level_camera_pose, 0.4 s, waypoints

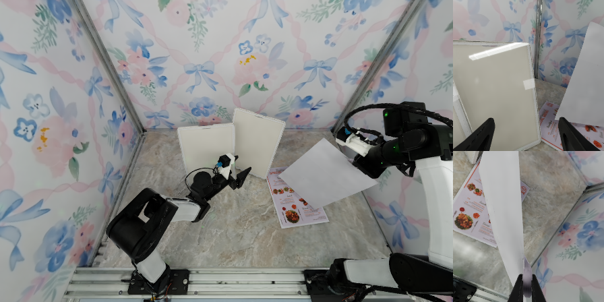R 412 471 334, 8 90 42, 72 -35 60, 8. L 61 590 412, 76 -10 64, 64 -3 -77, 70. Camera 797, 0 78 63, 100 0 0
R603618333508590542572465560008 L515647353576490564564497423070

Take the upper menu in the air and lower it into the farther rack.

R603617334506590544599489509000 L529642351587484546547499412070
